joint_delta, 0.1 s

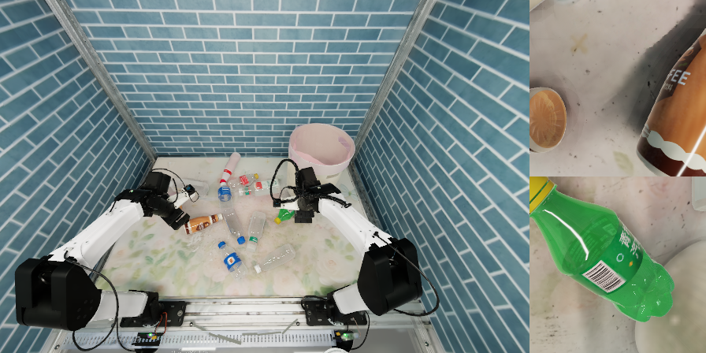R joints 17 87 67 -45 2 -74, 345 -206 123, 39 9 -92, 92 0 40, 95. L joints -5 83 62 -49 1 37, 319 274 118, 34 -4 -94, -64 -75 -20, 95. Camera -55 -60 797, 64 -1 -77, -1 -100 1

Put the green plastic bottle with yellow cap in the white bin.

R528562589409527390500 L487538566404501554500
